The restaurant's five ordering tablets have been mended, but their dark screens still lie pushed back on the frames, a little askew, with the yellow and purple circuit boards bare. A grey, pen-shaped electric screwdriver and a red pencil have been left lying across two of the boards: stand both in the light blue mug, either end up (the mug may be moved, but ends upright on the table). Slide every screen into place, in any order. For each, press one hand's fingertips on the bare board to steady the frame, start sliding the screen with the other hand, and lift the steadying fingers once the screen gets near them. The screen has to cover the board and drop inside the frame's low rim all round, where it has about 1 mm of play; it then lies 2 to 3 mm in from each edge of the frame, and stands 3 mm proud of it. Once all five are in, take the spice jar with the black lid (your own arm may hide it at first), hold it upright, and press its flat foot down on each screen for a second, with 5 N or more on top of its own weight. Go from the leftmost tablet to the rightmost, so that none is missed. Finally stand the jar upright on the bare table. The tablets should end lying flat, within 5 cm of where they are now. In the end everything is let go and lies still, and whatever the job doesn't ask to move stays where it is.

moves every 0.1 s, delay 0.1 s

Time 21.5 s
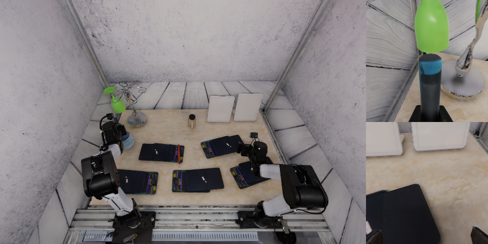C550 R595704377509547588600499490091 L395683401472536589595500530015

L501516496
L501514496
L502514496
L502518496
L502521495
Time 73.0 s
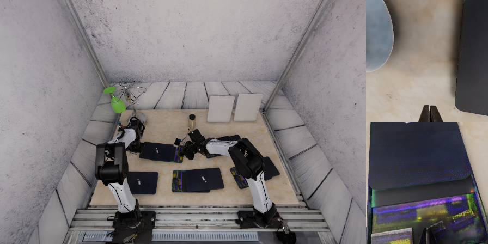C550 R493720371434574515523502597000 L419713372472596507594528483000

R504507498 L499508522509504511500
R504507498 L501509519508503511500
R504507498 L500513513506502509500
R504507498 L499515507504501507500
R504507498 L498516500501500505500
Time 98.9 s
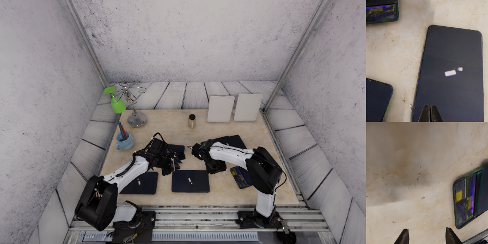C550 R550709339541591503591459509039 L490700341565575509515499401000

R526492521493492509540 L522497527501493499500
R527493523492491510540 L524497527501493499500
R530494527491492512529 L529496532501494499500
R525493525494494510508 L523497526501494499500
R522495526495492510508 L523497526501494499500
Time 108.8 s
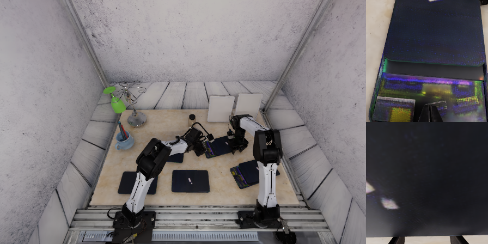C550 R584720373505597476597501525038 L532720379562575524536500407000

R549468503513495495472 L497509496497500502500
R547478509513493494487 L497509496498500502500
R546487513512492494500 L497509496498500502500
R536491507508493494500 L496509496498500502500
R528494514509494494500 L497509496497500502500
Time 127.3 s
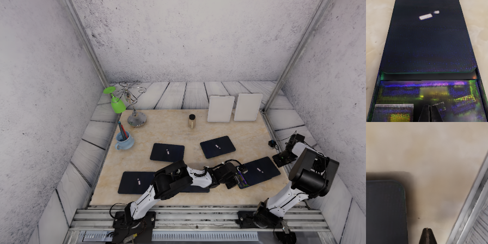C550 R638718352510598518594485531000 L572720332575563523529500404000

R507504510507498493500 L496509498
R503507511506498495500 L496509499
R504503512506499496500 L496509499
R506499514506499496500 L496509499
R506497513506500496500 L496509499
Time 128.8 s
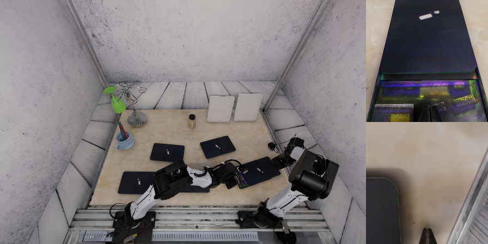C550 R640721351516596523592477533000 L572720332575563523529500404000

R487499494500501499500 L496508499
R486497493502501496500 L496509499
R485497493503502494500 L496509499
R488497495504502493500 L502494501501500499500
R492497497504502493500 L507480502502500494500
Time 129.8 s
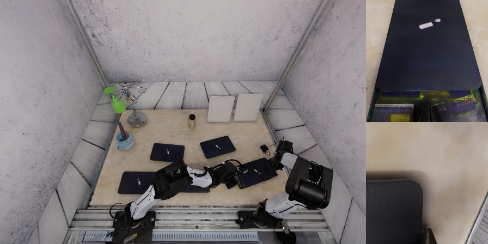C550 R630721349526593527588466533000 L572720332574563523529500404000

R496499497502502496500 L507426502506500485500
R499499498501502498500 L512427504507500483500
R502499499 L516430506507501481500
R497499497502502496500 L509429504507500483500
R497499497502502496500 L510428504507500483500
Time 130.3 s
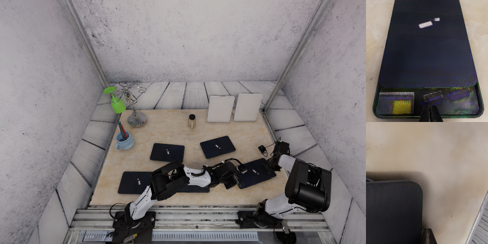C550 R628721348531591528586461533000 L569718331571567521529500404000

R498498498502502497500 L513426504507501482500
R501498499 L518426506508501480500
R502498499 L519430506508501481500
R502499499 L519431507508500481500
R502499499 L519431507508500481500
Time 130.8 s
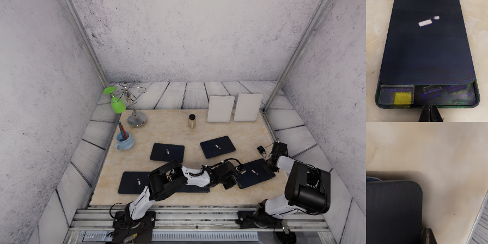C550 R627721348533590529585459533000 L567717330570568521529499404000

R497498498502501496500 L512428505507500482500
R497498499502501496500 L511436504507501484500
R493498498503500493500 L504454501504501490500
R491499498503501492500 L497477499501500497500
R490500497503501493500 L494494498500500501500
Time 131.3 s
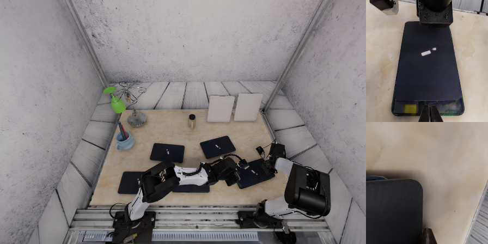C550 R626721347538587531583453531000 L569703331576560523529500404000

R492500497502501496500 L494498498499500502500
R496500497501501497500 L496496499
R495500497 L499492500
R493501496 L501488500502501497500
R494501497 L503485501502501496500
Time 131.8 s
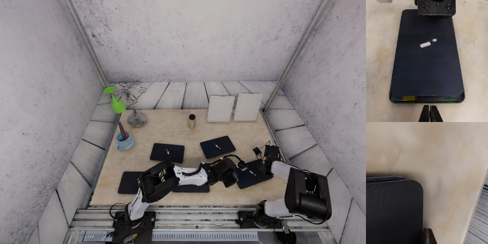C550 R623720346543584534580447530000 L566706329572566522529500404000

R493502496 L504484502502500495500
R492502495 L505482502503500494500
R493502495 L506481502503501494500
R495503494 L506482502503500494500
R497504494497501502500 L505485502502500495500
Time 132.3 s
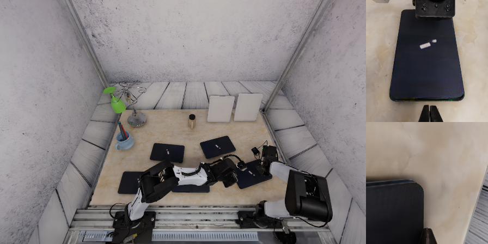C550 R620719347544583535579446529000 L565705329572566522529500404000

R498504494497501502500 L504491502502500496500
R498504494497500501500 L502497501
R498504495497500501500
R498504496 L500503500
R498503496 L499503500
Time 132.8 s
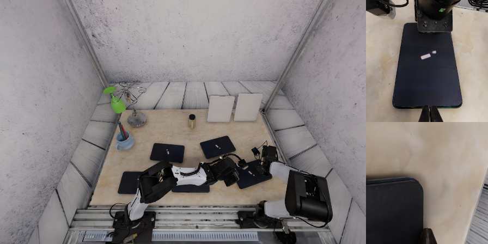C550 R620720346544583534580447528000 L567702330575562523529500404000

R498503497 L499502500
R498502499 L499503500
R499502499 L500502500
R499501499 L500502500
R499501499
R499501500 L500502500
L500502500
L500502500
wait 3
R506497502501501498500 L494499503500498501500
R512493506503503496500 L489496506500496501500
R516489507503502496500 L476489510500492501500
R519486508503502496500 L465482515500488500500
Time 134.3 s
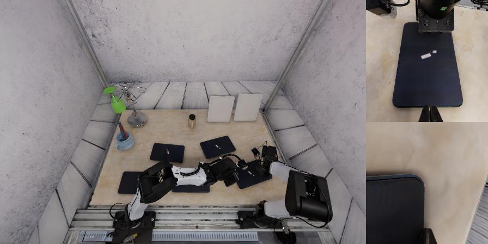C550 R620720345544584533580447529000 L566703330574563523530500404000

R517485510503501496500 L469479516500488499500
R514481512505501497500 L468476518501486498500
R510479512505500498500 L464481517500485499500
R508478511505500499500 L456485516499483500500
R508478512506500499500 L465487515499486500500
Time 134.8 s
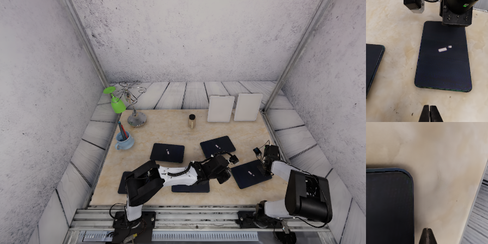C550 R623718345544584531580448529000 L554696333571562533541502409000

R505474514507499499500 L465485515500485499500
R504470514507499500500 L462486514500485500500
R502465515507499501500 L454487514499483501500
R503469514507499501500 L464487513499485500500
R497469516507499502500 L463487513500485500500
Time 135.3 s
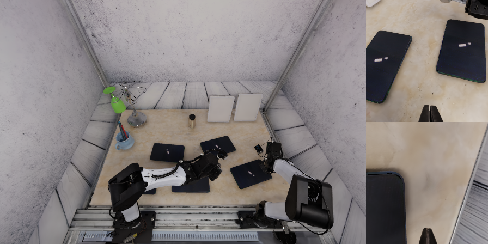C550 R622712347542585533581449529000 L541689337566561545555503416000

R490469516506498503500 L460490511499484500500
R486464520507498504500 L451491512499483501500
R490467519508499503500 L461491511499485500500
R487470520508500504500 L461489511500485500500
R484473520507500505500 L459492509499484501500
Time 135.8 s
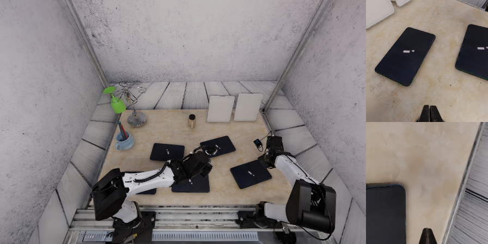C550 R618704351537586536582452530000 L528683340559559555567503425000

R478470524508499505500 L451492509499483502500
R485474522508500504500 L460494508499485501500
R484478521507501505514 L460493508499485501500
R481480522506501505506 L457495508499484502500
R475478527507500506500 L450494508498482502500
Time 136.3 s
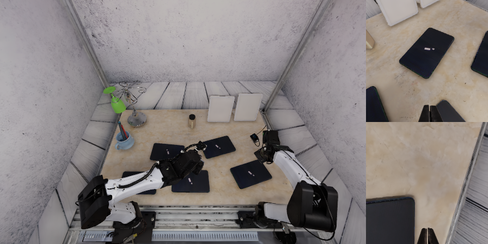C550 R611698355532586540584455531003 L517677342552558563576503435000

R482480524507501505500 L459495507499485502500
R483481524507501505514 L459495505499485501500
R481482525507501505514 L456498505498485502500
R474481529508500506508 L449496505498483502500
R480482526508500505500 L459496505499485502500
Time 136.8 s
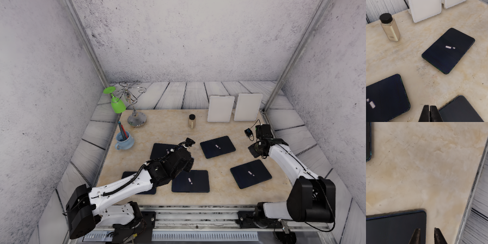C550 R602694361525587542586460532015 L503673344542557570585503447000

R481483526508501506515 L459496503499485502500
R479483527507501506515 L457498503498485503500
R473481531508500507508 L449495504498482502500
R479483527508500506500 L459495503499486501500
R480484526508501506515 L459494501499486501500
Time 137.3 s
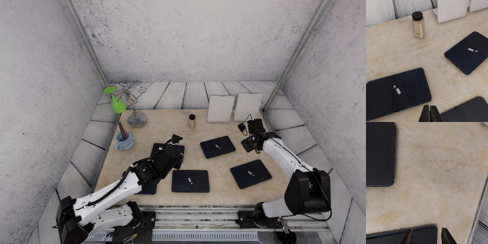C550 R591691369518587545587465534030 L487668346528557577593503464000

R478484527508501506515 L458494501499485502500
R472483533508500507508 L451491502499483502500
R478484528508500506500 L461492501499486501500
R478485528508500506515 L461489501500486500500
R477485528508500507515 L459487500500485500500
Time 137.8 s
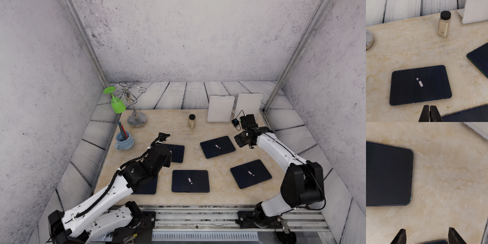C550 R582689375512587548589469535048 L473665347516557580597504478000

R470484534509499507508 L452484501501483500500
R477485529509500506500 L462485500501486500500
R476485529509500507515 L462486499501487500500
R475484531510500508515 L460488498500486500500
R469482537511499509509 L453486498500484500500
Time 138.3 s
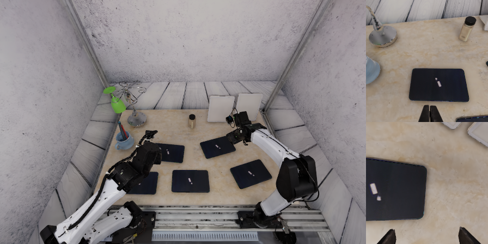C550 R574689380506587549589473536065 L460661347505556583600504492000

R475483533510500507500 L465487497500488500500
R475484533510500507500 L467488496500490500500
R473483534510500508500 L465489496499490501500
R468483537511499509500 L457487495499487501500
R474484533510499508500 L469488496500491500500
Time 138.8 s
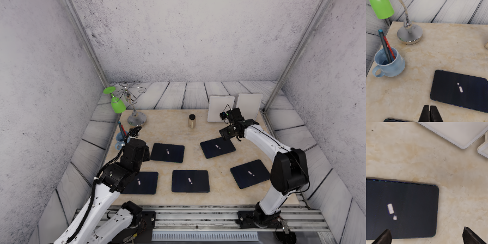C550 R563688388499586551590478537074 L443656347487555582599503513000

R474484533510500508500 L471489495500492500500
R472484534510500508500 L468490494499492500500
R467484538511499509500 L460487493500489500500
R473485532510499508500 L472488495500493500500
R473485532510499508500 L474489494500494500500
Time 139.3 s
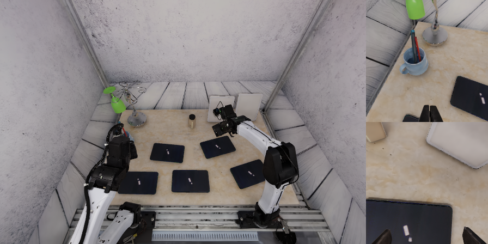C550 R553688396493584554590483539074 L427652345473555579595503531000

R472484533511500509500 L471489493500493499500
R467484538511499510500 L461487491501489499500
R473485532510499509500 L473490494501493500500
R472486533510499509500 L475490494500494500500
R471485533510499509500 L472490494500493499500
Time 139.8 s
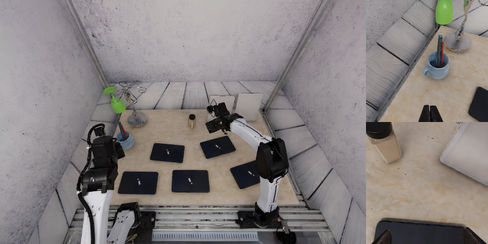C550 R544689402486582556590488541074 L414649342461554575589503545000

R465485538511499510500 L462487491501490499500
R472486532510499508500 L473491494501493499500
R471487532510499509500 L476492493501495499500
R469487533510499509500 L473491491502494500500
R465486537511499510500 L467489488502491500500
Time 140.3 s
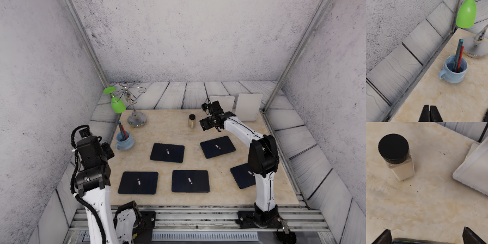C550 R534689409480579558590492542074 L401647338451554568582502557000

R473487530510499509500 L478490494502495500500
R476488527509499508500 L486491498502498500500
R479487527509499508500 L489491498503499501500
R478486529510500508500 L487491495503497501500
R479488526509499508500 L488491496503498501500
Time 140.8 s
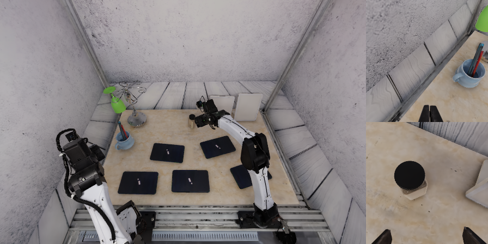C550 R526690416474576560590496544074 L392646333445555563576502565000

R482489522508499507500 L491491499503499501500
R485488522509500507500 L494491501503500501500
R487488521509500506500 L497491504503501501500
R487488521509500506500 L497491504503501501500
R486488521509500506500 L497491504503501502500
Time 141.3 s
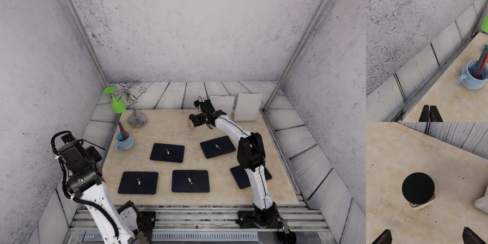C550 R521692419471574560589498545074 L390646331444555561574501567000

R486489521509500506500 L497491504503501502500
R488488520509500506500 L498492503
R491486518509500505500 L499494502
R493485517508500505500 L499497501
R494484517508500505500
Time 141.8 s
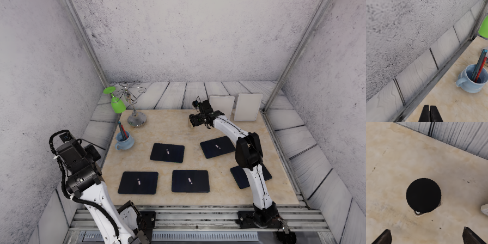C550 R519693420470574561589499545074 L389644332443553563575500566000

R494484517508500505500
R495486516508501504500
R496488514507501504500
R498491511505501503500
R499493508504501502500
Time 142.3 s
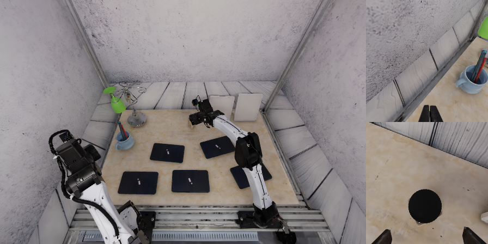C550 R518691423468570564589500545074 L389644333443552564575500566000

R500495504
hold
hold
R502502499
R502502498
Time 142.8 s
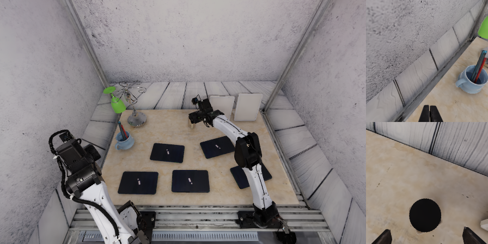C550 R517689425466567566589500545074 L389644333443552564575500566000

R501502498
R501502498
R501502498
R502502498
R501502498
hold
R500498500
R501497500
R501497500
R497503503500499500500
R493509507499499499500
R493508507
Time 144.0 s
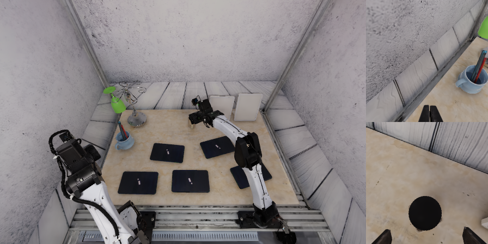C550 R517690424467568566589500545074 L389644333443552564575500566000

R493513509
R495519507497499498500
R494519508497499498500
R494518507497499498500
R495516505497499498500
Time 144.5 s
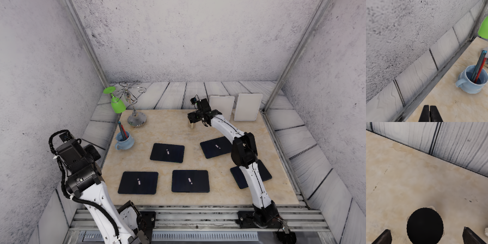C550 R515693428467567566589500545074 L389644333443552564575500566000

R496515504497499498500
R495514505497499498500
R495515505497499498500
R496515503497499498500
R498514499497499498500
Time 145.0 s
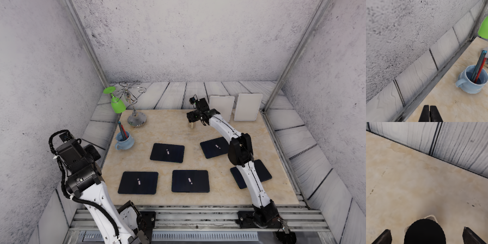C550 R514695431467568565589500545074 L389644333443552564575500566000

R499512498498499498500
R498509499
R498509499
R498509499
R498509499
R498508499
R498507499
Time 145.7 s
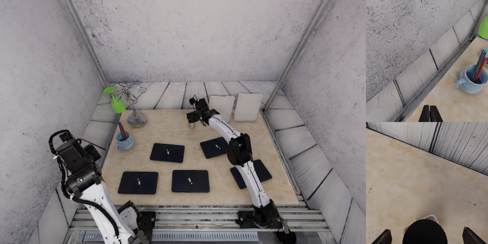C550 R514697431467569564589500545074 L389644333443552564575500566000

R499503499499500499460
R499499500500500500460
R500496500500500500460
R501495501501500501460
R501495501501500501460
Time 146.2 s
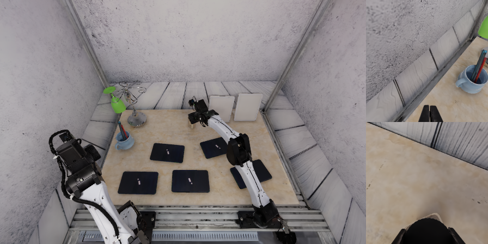C550 R513699430468571563589500546043 L389644333443552564575500566000

R500496501501500501460
R501496502
R501496501
R501496501
R500496501
R500496501
R500496501
R500496501
R499496501
R499496500
R500497500
R500497501
R500497500
R500497499
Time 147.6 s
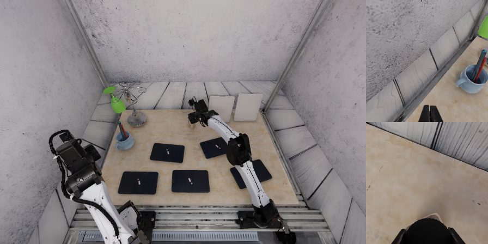C550 R513699431467570564589500546043 L389644333443553564575500566000

R500497499
R500487499501500500490
R500477499503500501490
R500459499506500503490
R501442499508500504490
R497441494508499504490
R493446490507497504490
R485458480505495502490
